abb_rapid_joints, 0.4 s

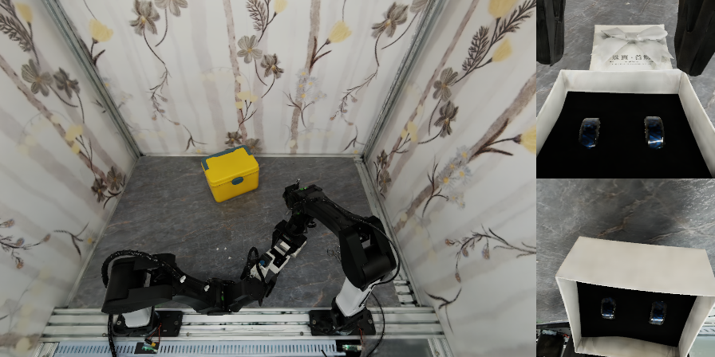R joints 24 98 70 -72 -34 58, 200 -110 103, -37 44 -82, -63 -77 -13, 46. L joints -80 104 35 34 -36 -22, 160 -75 43, 68 -57 -46, -65 -76 -1, 68. Camera -130 -58 888, 64 -1 -77, -1 -100 1
T_ROB_R: MoveAbsJ [23.8,97.8,69.7,-72.2,-33.8,57.8], vmax, fine, tool0;
T_ROB_R: g_MoveTo 45.9;
T_ROB_L: MoveAbsJ [-80.0,104.3,35.0,34.3,-36.5,-22.2], vmax, fine, tool0;
T_ROB_L: g_MoveTo 68.1;

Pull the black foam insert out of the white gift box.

T_ROB_R: MoveAbsJ [25.7,103.8,69.8,-71.4,-33.5,59.4], vmax, fine, tool0;
T_ROB_R: g_MoveTo 45.2;
T_ROB_L: g_MoveTo 63.9;
